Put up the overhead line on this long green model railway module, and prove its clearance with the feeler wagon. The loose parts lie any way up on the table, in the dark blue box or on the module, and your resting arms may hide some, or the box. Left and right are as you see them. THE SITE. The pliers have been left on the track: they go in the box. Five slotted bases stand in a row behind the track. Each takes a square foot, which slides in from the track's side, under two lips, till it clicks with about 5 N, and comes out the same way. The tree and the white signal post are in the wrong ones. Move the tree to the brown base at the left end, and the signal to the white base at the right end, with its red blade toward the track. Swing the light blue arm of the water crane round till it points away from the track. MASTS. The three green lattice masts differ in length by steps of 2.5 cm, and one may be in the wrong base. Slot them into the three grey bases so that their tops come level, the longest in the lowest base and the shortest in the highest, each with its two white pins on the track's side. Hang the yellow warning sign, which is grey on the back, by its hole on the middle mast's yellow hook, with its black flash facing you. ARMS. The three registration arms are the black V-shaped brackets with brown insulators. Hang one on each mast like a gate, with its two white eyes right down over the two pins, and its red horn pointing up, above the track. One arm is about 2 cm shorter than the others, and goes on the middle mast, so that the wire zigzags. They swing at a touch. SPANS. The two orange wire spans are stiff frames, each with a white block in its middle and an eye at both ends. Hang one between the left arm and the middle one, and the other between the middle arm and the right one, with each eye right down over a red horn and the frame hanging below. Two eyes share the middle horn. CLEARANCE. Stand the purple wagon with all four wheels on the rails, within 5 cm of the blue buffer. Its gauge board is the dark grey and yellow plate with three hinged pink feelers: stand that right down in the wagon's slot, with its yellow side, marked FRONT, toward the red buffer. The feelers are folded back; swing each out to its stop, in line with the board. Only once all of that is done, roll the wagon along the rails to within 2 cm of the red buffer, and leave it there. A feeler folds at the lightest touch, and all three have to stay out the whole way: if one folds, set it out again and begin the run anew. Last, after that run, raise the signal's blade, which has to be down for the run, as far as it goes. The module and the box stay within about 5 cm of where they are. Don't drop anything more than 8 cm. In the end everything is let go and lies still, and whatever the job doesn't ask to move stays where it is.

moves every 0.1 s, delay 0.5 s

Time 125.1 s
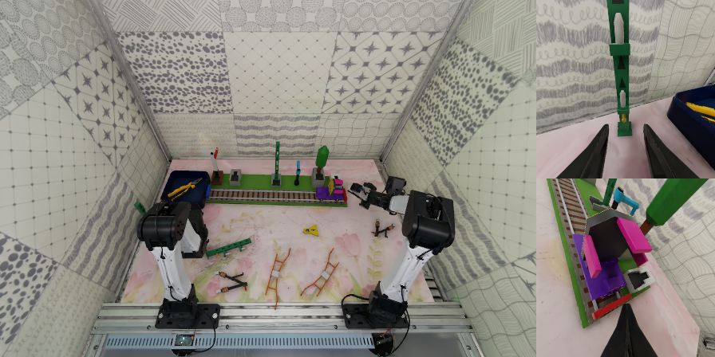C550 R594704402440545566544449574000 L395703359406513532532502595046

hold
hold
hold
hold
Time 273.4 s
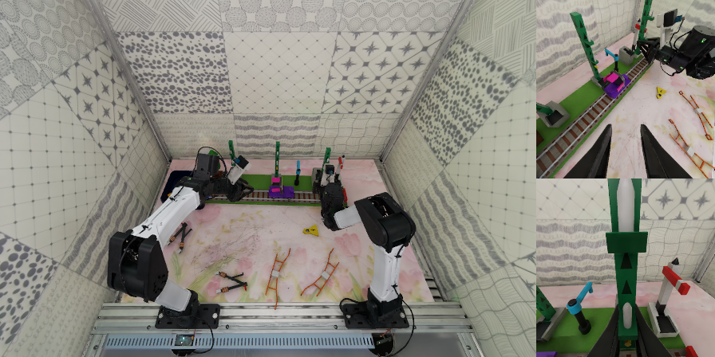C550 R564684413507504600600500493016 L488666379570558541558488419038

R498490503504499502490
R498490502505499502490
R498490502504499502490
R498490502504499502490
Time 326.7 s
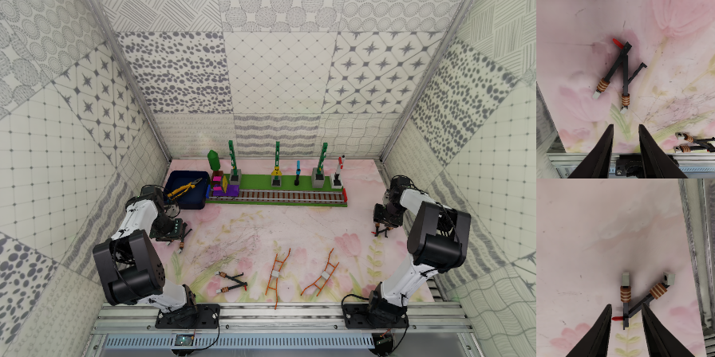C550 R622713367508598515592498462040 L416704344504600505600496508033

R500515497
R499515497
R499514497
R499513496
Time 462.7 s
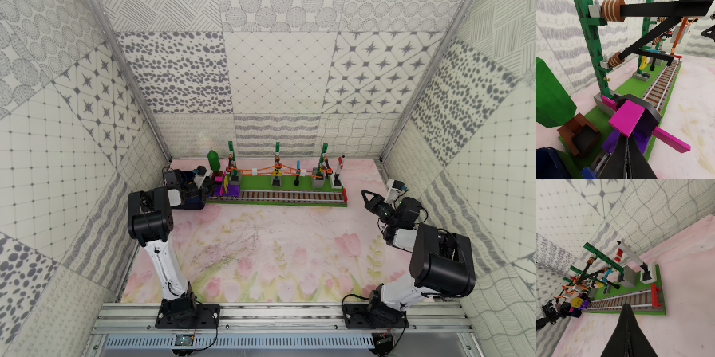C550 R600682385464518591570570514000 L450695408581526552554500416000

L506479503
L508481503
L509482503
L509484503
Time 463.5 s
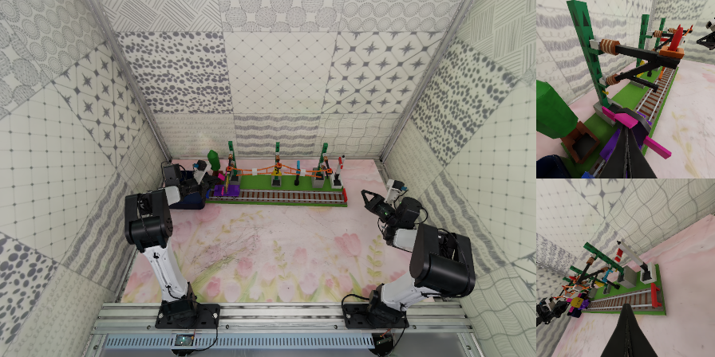C550 R600682385464518591570570514000 L453687407581527552554499416000

L504492503
L502492502
L501492502
L502492502
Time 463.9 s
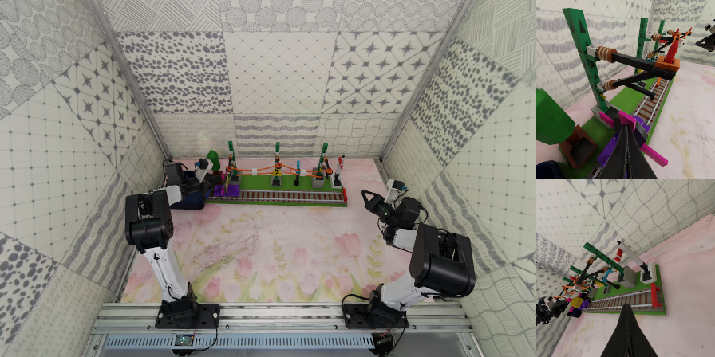C550 R600682385464518591570570514000 L455685407581527552554498416000

L502492502
L501493502
L501494502
L500495502
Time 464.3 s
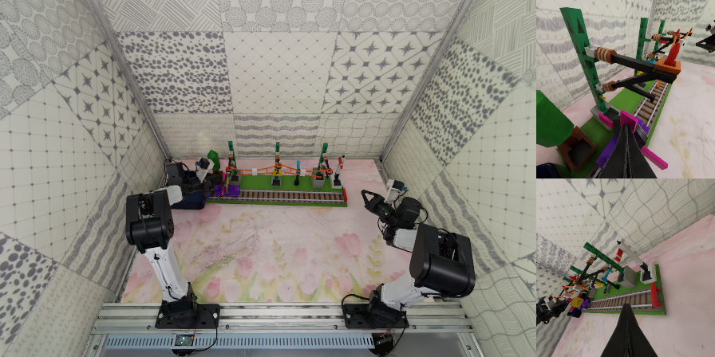C550 R600682385464518591570570514000 L456685407581527552554498416000

L500496502
L500496502
L500497501
hold
hold
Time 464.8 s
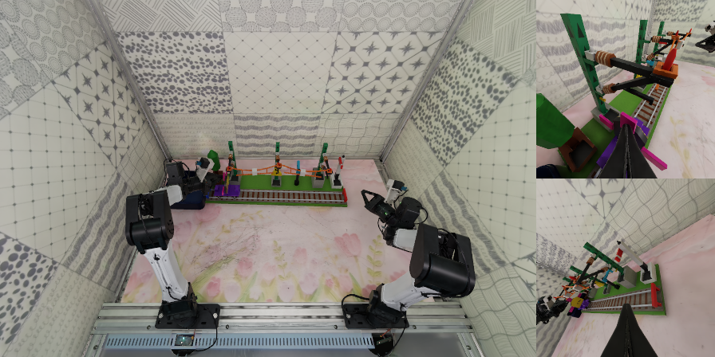C550 R600682385464518591570570514000 L456684407581527552554499416000

hold
L485502500500497501500
L470503500500494502500
L469503499500494502500
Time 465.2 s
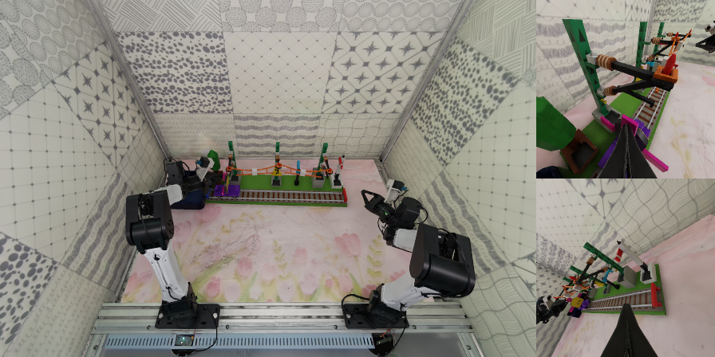C550 R600682385464518591570570514000 L456683408581526552554500416000

L474506497500489503500
L485507495501486503500
L491511492501482503500
L491513493501479503500
L489512497501478503500
L488510499502477504500
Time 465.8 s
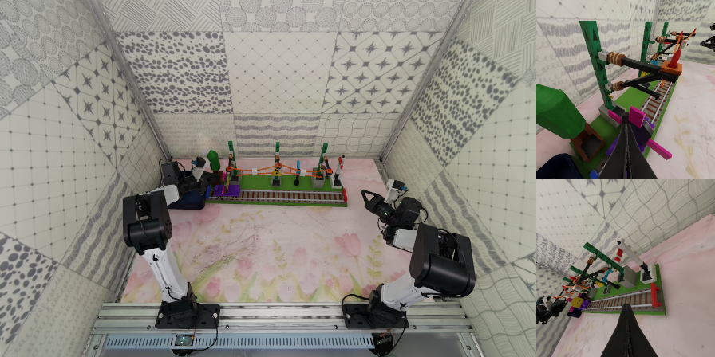C550 R600682385464518591570570514000 L450683408579527556558501418000

L486508499503476504500
L486509498503476504500
L485510497502475503500
L484510497502475503500
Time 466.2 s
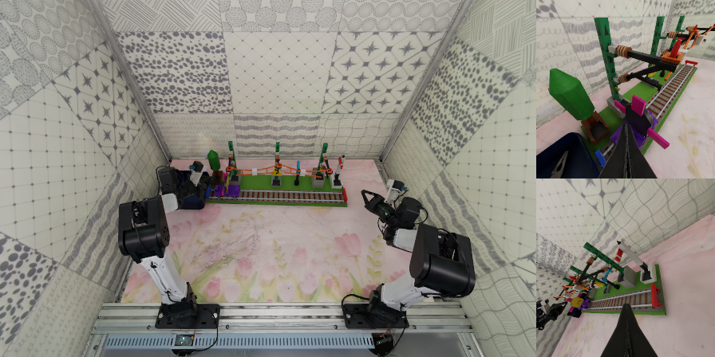C550 R600682385464518591570570514000 L448684405570528566567504426000

L483510496503475503500
L482510496503475504500
L481510495503474504500
L481509494503473504500
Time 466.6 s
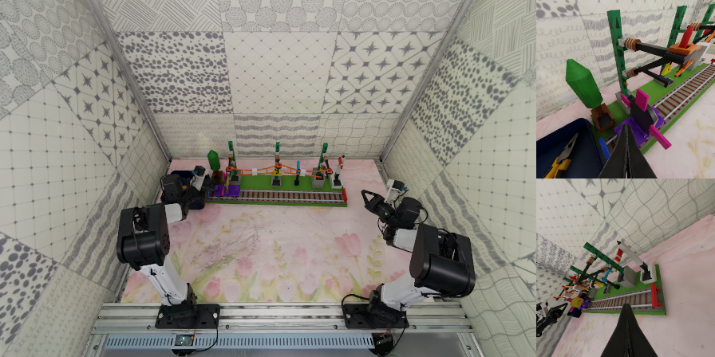C550 R600682385464518591570570514000 L446686403553529580581509443000

L481510494503474504500
L480511494503475503500
L480518496503479502500
L482525496502482502500
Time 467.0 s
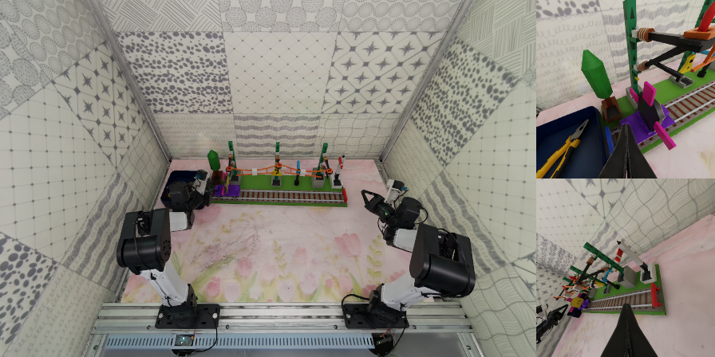C550 R600682385464518591570570514000 L444688402537529588590513458000

L485535497500486501500
L489542497498490501500
L491539497498493500500
L493533497499495500500
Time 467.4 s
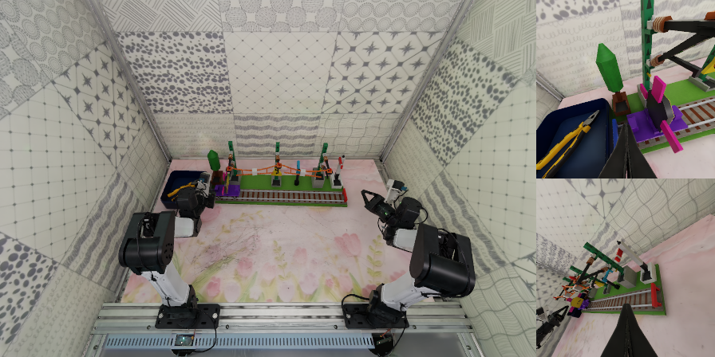C550 R600682385464518591570570514000 L442689401515527595596518479000

L495524496500496500500
L496522497499497500500
L497523498499497500500
L497525499498497500500
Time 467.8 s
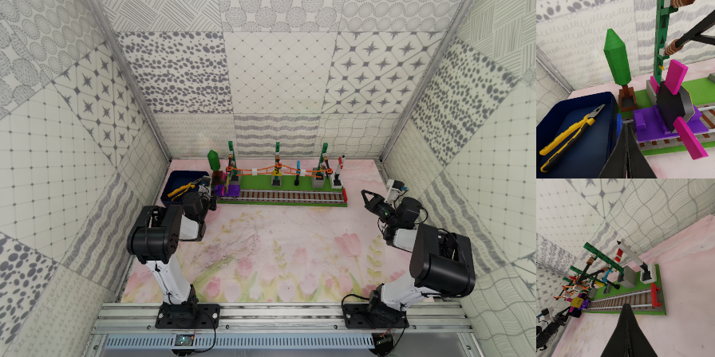C550 R600682385464518591570570514000 L440696401505526597597520490000

L497525500497497500500
L497520502498498500500
L497516504
L497517505
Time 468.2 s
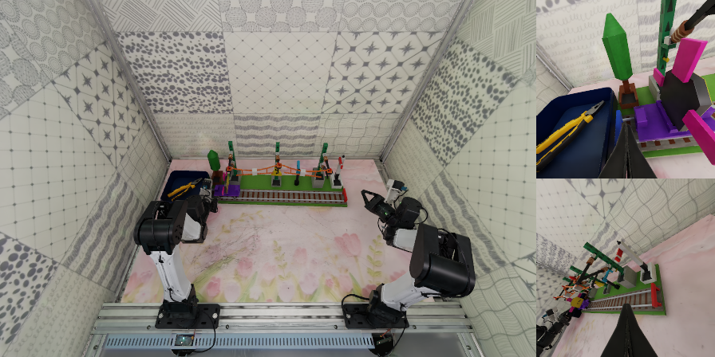C550 R600682385464518591570570514000 L439700402504524597598520491000

L497518502498498500500
L497517500498498500500
L497515498498497500500
L497515497498498500500
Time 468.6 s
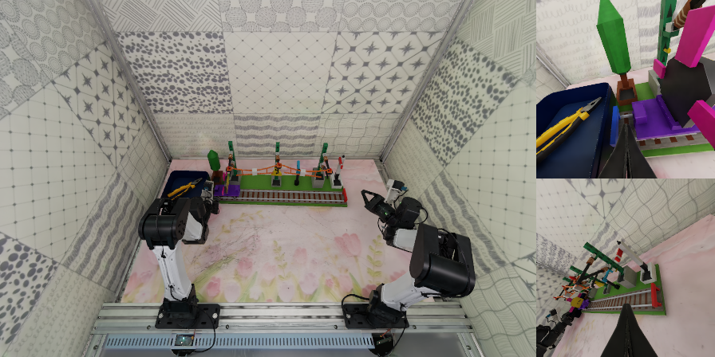C550 R600682385464518591570570514000 L440704403504525597598520491000

L497515497498498500500
L496515497497498500500
L496514497497498500500
L497507498
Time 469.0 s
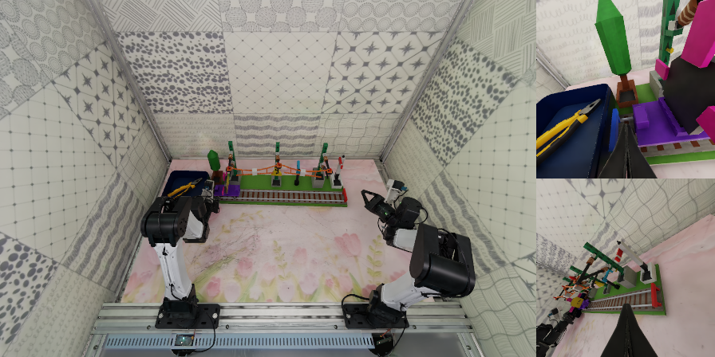C550 R600682385464518591570570514000 L440705405503524597598520491000

L498504498
L498502498
L499502498
L500503498
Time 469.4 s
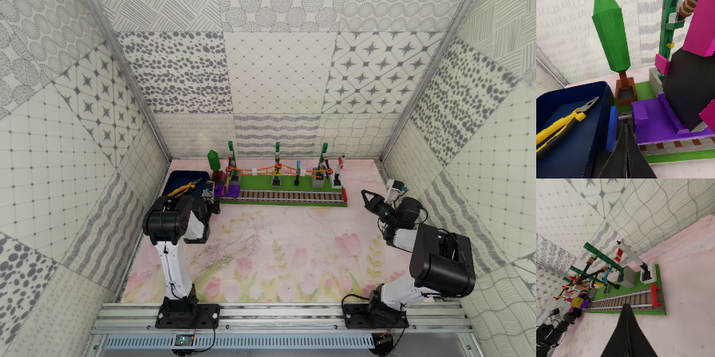C550 R600682385464518591570570514000 L440707405503525597598520492000

L500503498
L500503498
L500502498
L501502498
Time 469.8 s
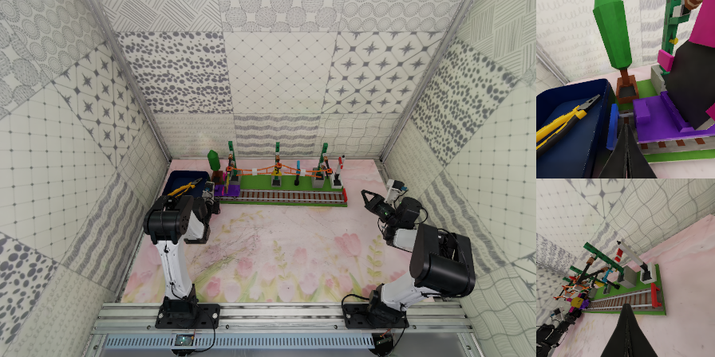C550 R600682385464518591570570514000 L439708404502526597598520493000

hold
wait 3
L501499500500499501500
L502499500501498502500
L508498500501500504500
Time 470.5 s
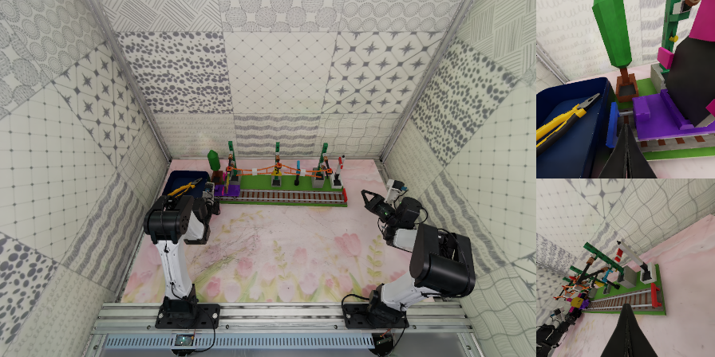C550 R600682385464518591570570514000 L439708404502526596598520493000

L515498500502503506500
L520498500502507508500
L522498500503509509500
L527498500503513511500
L531499499503516513500
L538503498502520515500
L542507497501522516500
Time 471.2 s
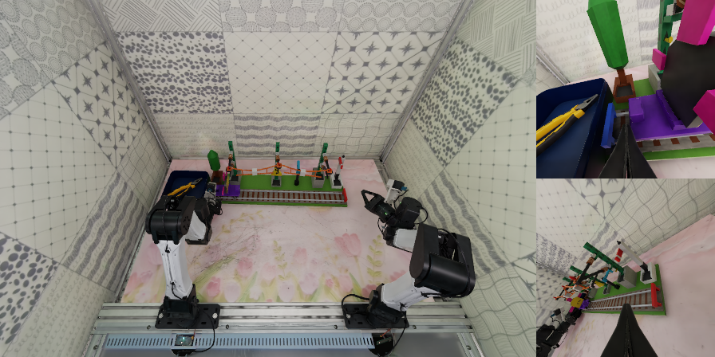C550 R600682385464518591570570514000 L441708404501526597597522493000

L547507499501525516500
L551505501502526516500
L553501504503527513500
L553501504502526510500
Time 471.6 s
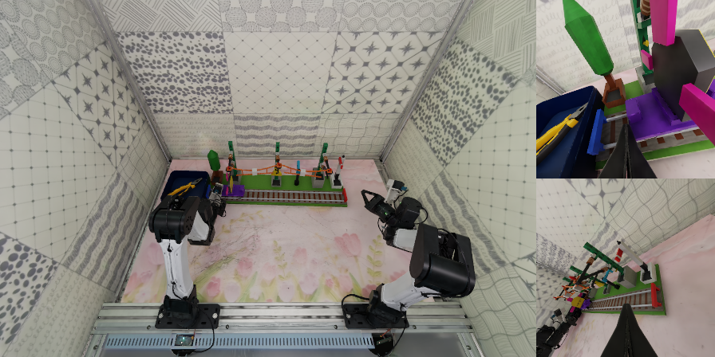C550 R600682385464518591570570514000 L448708404508524597594532485000

L549500506501522506500
L544500508500518504500
L541499510500512502500
L540500510500508501500
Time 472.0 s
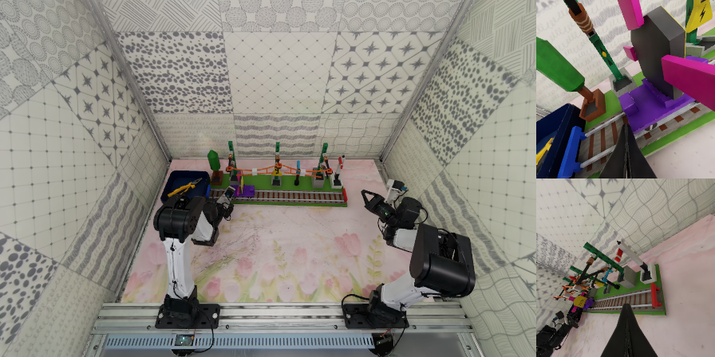C550 R600682385464518591570570514000 L460709403524525594583545467000

L543501506499505501500
L545502503499503501500
L545502502
L543503502
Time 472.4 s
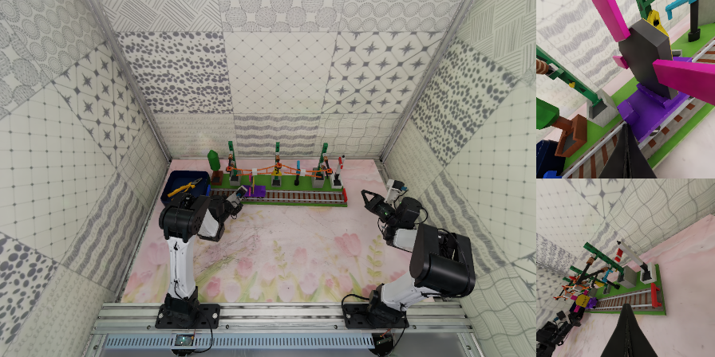C550 R600682385464518591570570514000 L473708405539524589573550454000

L542504503498499501500
L541503503497498501500
L541503503497498501500
L542503503498498501500
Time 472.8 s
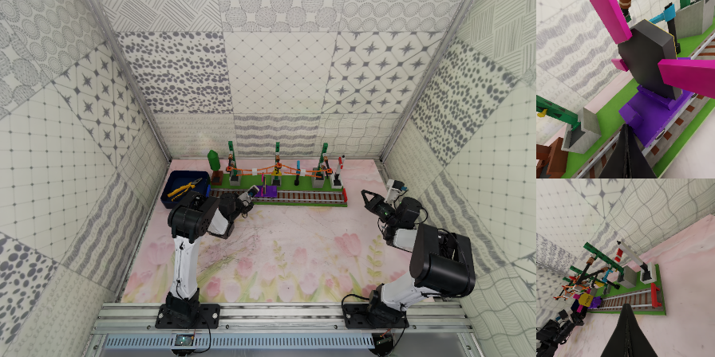C550 R600682385464518591570570514000 L487708406545523586569552450000

L542504503
L542504502498499501500
L542504502
L542504502497499501500
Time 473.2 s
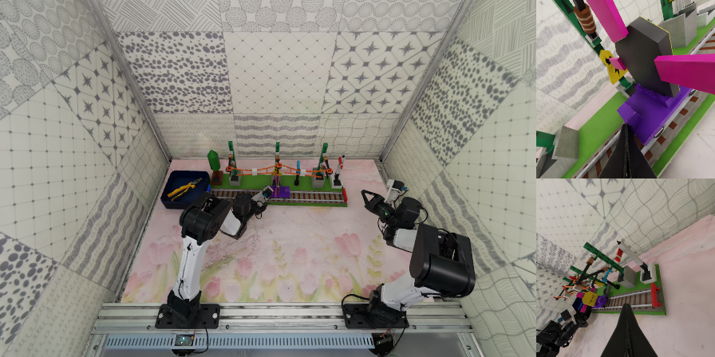C550 R600682385464518591570570514000 L501708405546524585568552449000

L543504502
L543504501
L542503500498500501500
L540503500
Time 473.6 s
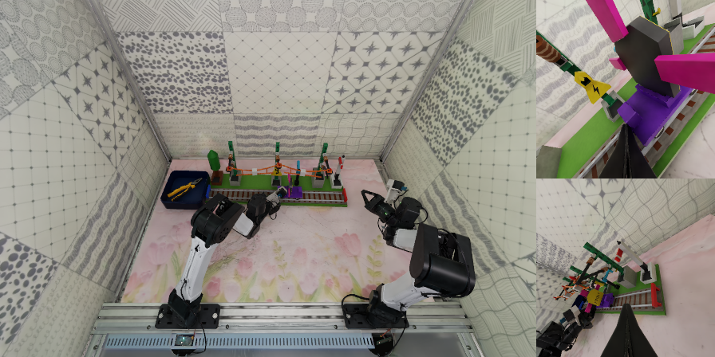C550 R600682385464518591570570514000 L515708405546524585568552449000

L537503500
L536502501
L534502500498500500500
L532501500
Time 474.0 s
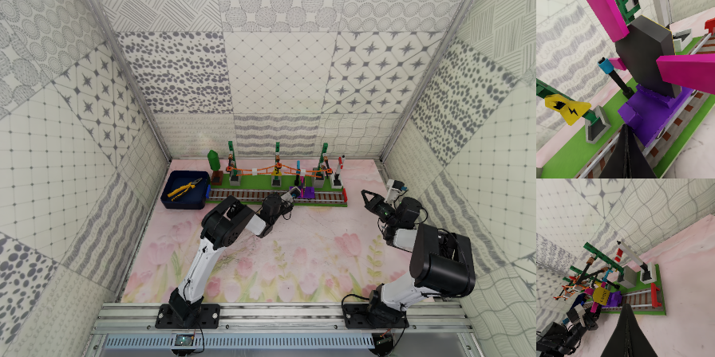C550 R600682385464518591570570514000 L529708405547524585568552448000

L530501500
L528501500
L520501500
L518501500499500500500
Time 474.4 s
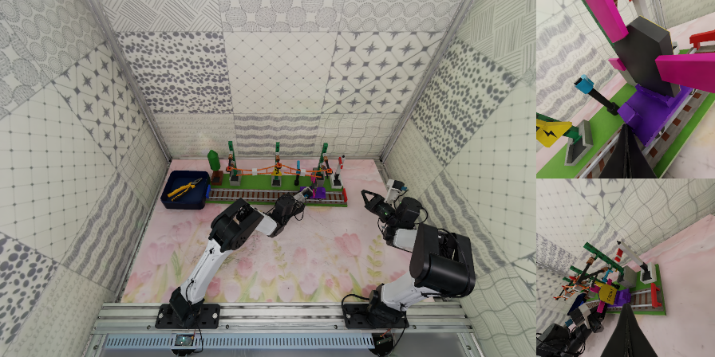C550 R600682385464518591570570514000 L541708405547524585567552447000

L516500501
L516500502
L516499500500501500500
L516498499
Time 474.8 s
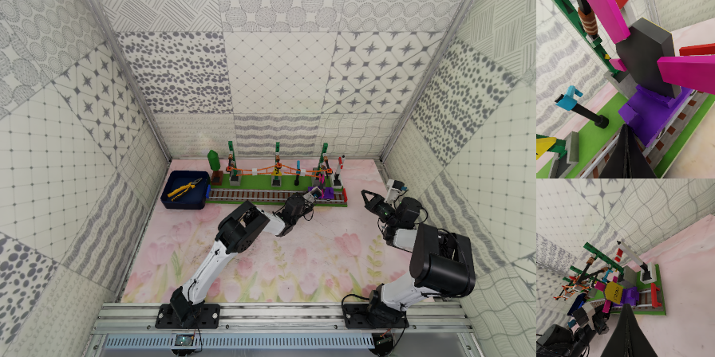C550 R600682385464518591570570514000 L549708404548524584567552447000

L516497499
L514497499
L514496499501501499500
L514496500
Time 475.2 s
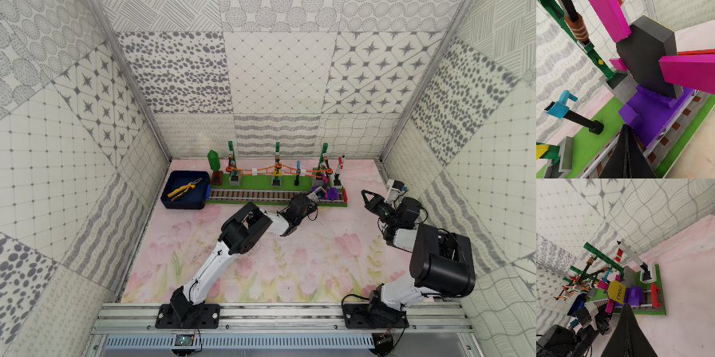C550 R600682385464518591570570514000 L554708405548524585567552447000

L512497500
L510497500
L507497500
L507497500
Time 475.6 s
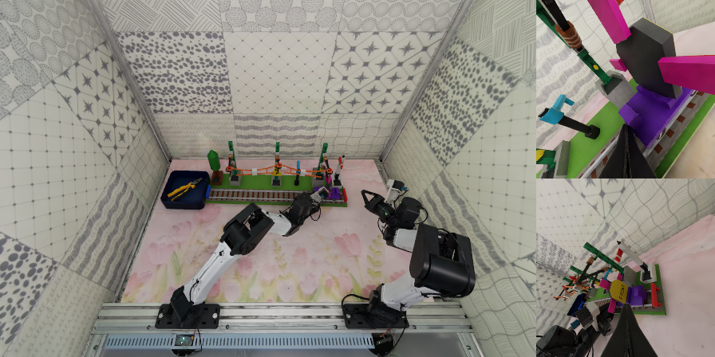C550 R600682385464518591570570514000 L556708404548524584567552447000

L507497500
L507497500
L506497500
L504499499
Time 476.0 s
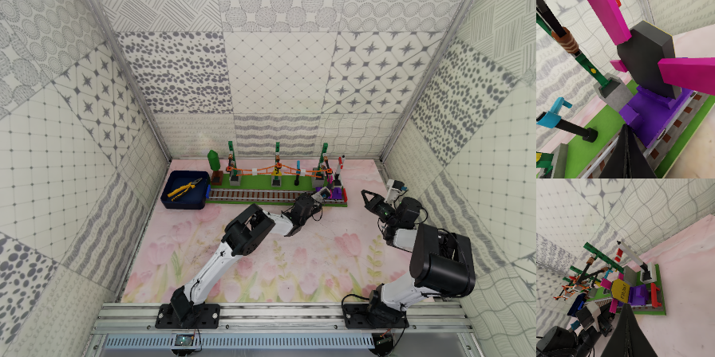C550 R600682385464518591570570514000 L558708404548523585567552447000

hold
hold
hold
hold
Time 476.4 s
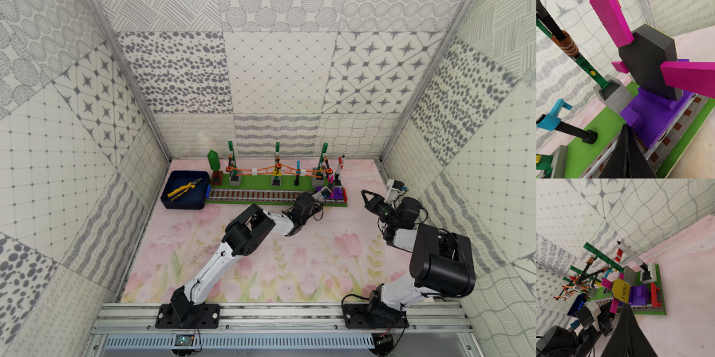C550 R600682385464518591570570514000 L559707404548523585567552447000

hold
hold
hold
R494502514 L490497496
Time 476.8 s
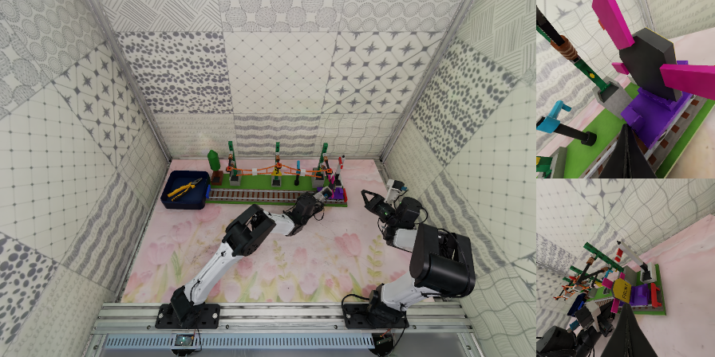C550 R600682385464518591570570514000 L560707404549523584567552447000

R487505527 L480494491
R483506539 L471492486
R487503534 L475480489
R491500535 L477466488504499496500
R492500538503502500500 L475463485505500495500
R489502545503502500500 L470462481505500495500
R489502534 L477461488505500495500
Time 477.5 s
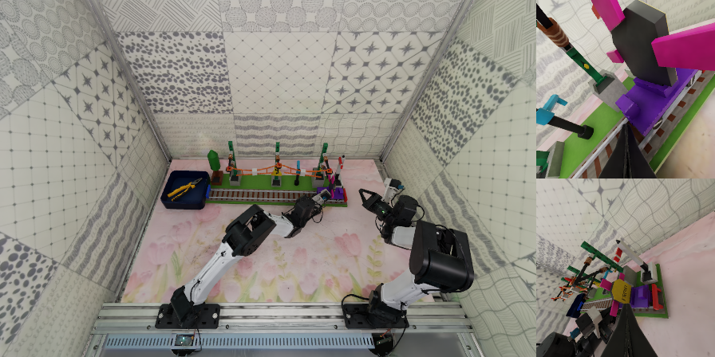C550 R597684389463519591570570514000 L557711402548526584566552446000

R489503533 L478459488506500494500
R489502536 L474460485506499494500
R487504543 L467464479505499495500
R489504534 L474466485505499495500
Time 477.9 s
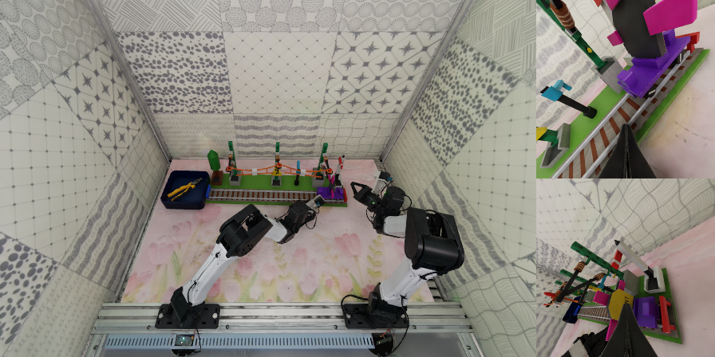C550 R592686399462519591570570514000 L550712395547530583564553444000

R494505521 L477465487505500495500
R499505512 L478466488505500495500
R500505509 L476470486505499496500
R498505509 L479471489505499495500
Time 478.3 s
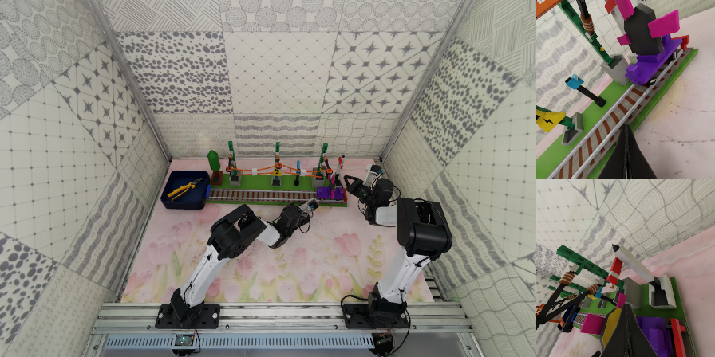C550 R588687410462519591570569515000 L542709389548529583565552445000

R497505508 L482472492505499495500
R497506507 L484474493505499496500
R497506506 L485475494504499496500
R498507505 L488476497504499496500
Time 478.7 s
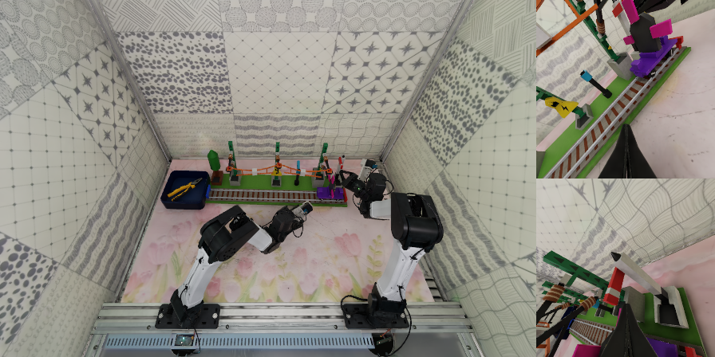C550 R586687416463517591571569516000 L537706384548529583565552445000

R497507508 L491478499504500496500
R496507510 L492479500504499496500
R495506511 L492481500504499497500
R495507510 L492481500504499497500
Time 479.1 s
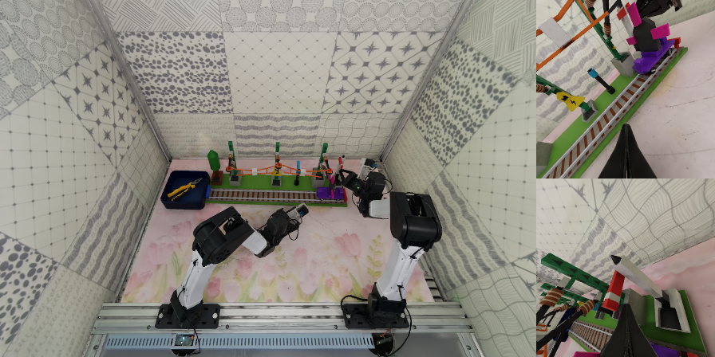C550 R586687418463517591571569516000 L532703380548528583565552445000

R496507509 L492481501504499497500
R497508507 L494482501504499497500
R498509505498500502500 L496487502503500498500
R498508504498500502500 L498495501
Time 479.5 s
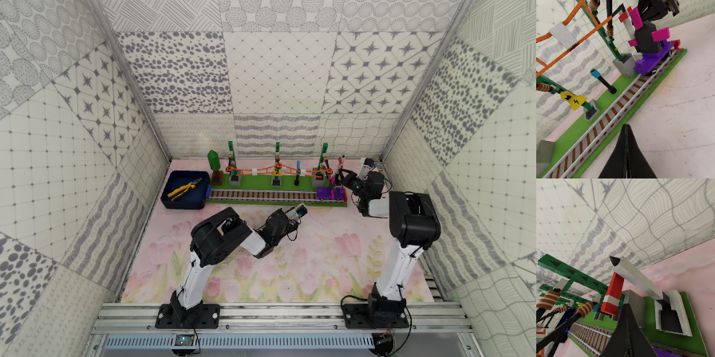C550 R585687419463517592571569516000 L531702380548527583565552445000

R498508504 L499502500
R498507504 L500504499
R498505503 L501503499
R499502502 L501503499
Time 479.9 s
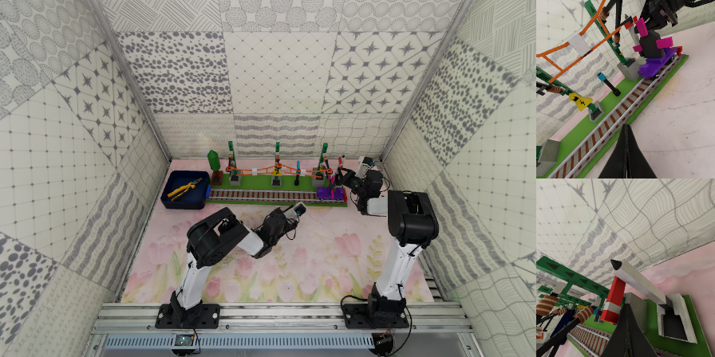C550 R584687420463516592571569516000 L530698380549523584567551447000

L501503499
L500502500
L500502500
L500502500
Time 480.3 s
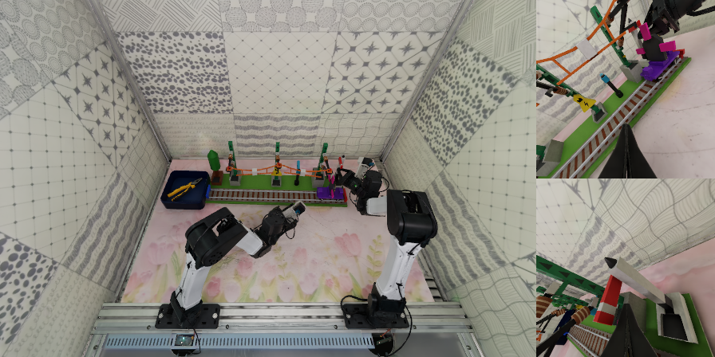C550 R584688421463517591570570515000 L529697380548522585568552448000

L500502500
L500502500
R501497500 L499502500
R501492500 L500502500
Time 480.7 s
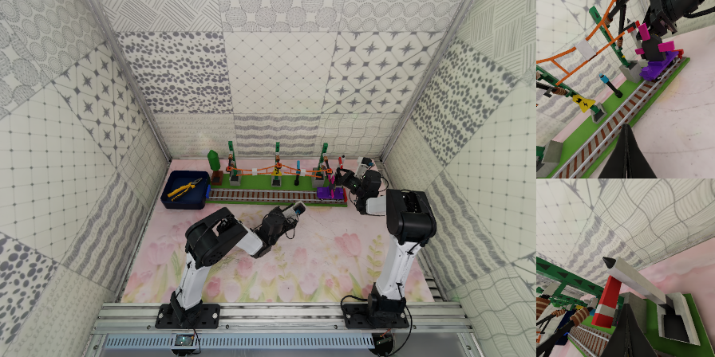C550 R584689421463517591570570515000 L529697380549522584567552447000

R501489499 L500502500
R501486497 L500502500
R501482496 L499502500
R501476495 L500502500
R501471495
R501469496
R501471497
R501473498
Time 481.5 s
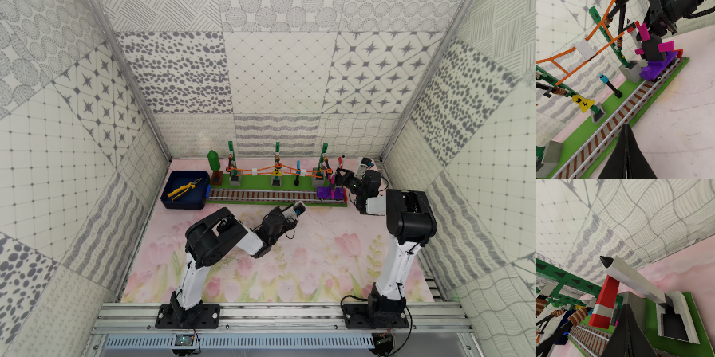C550 R584690421463519591570571514000 L529697380549522584567552447000

R500471499
R500468500503500499500
R500465501504500499500
R500464501505500499500
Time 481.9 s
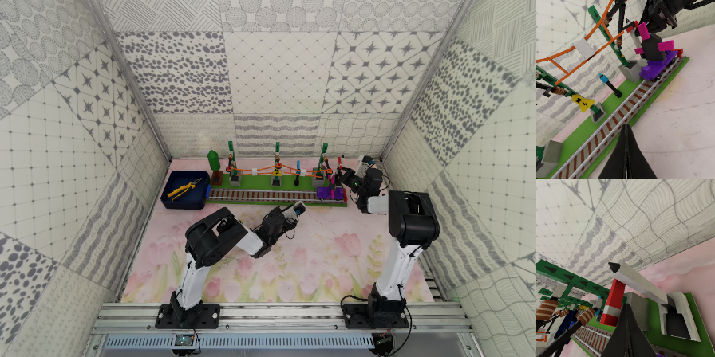C550 R584686421463519591570571513000 L529697380549523584567552447000

R499467500505499499500
R498468500506499499500
R498468499507499499500
R498468499507499499500
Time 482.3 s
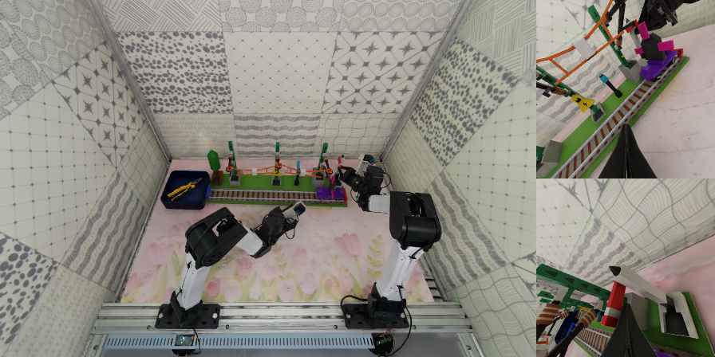C550 R585685421464522591570571510000 L529697380549523584567552447000

R498468499508499499500
R497468499508499499500
R497471499508498499500
R497478499506498500500
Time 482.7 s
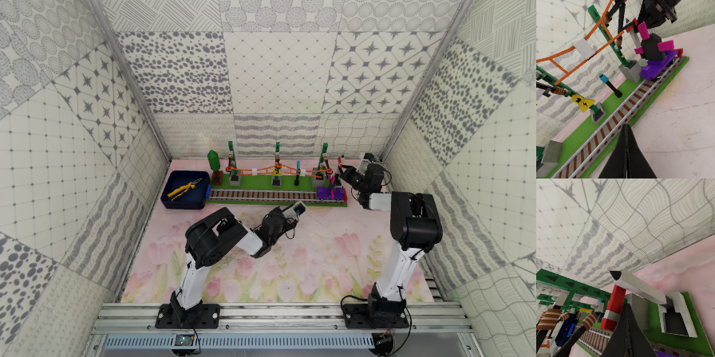C550 R585684422465524591570571508000 L529697380549523584567552447000

R497488500504498500500
R496497500
R496497500
R497497500
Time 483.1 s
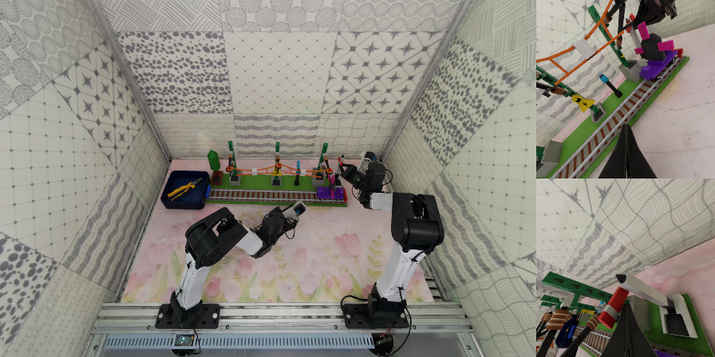C550 R585681421466522591570571509000 L529697380549523584567552447000

R497497500
R497497500
R497498500
R497498500
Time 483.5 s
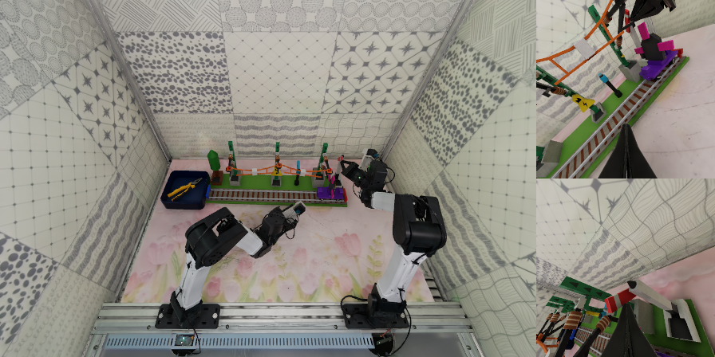C550 R585677421466520592570570511000 L529697380549523584567552447000

R497498500
R497498500
R497498500
R497498500
R497498500
R497498500
R497498500
R497498500
R498499500
R498499500
R498499500
R498499500
R500500497
R502501493501498500500
R507500484
R511499475
R516500468
R524502466495504499500
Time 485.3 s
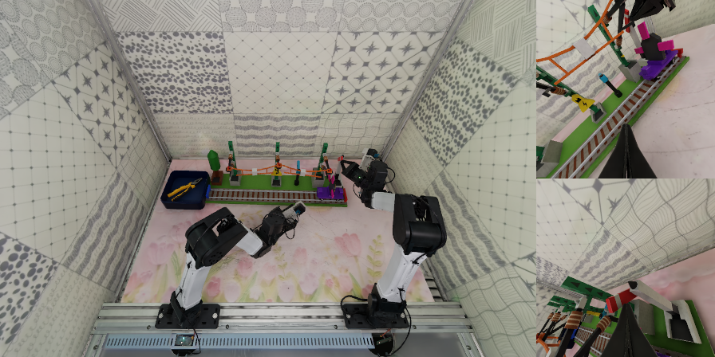C550 R585677421465519592570570512000 L529697380549523584567552447000

R533516465490508499530
R540532466486510500530
R540541469483511501521
R533541479482511501500
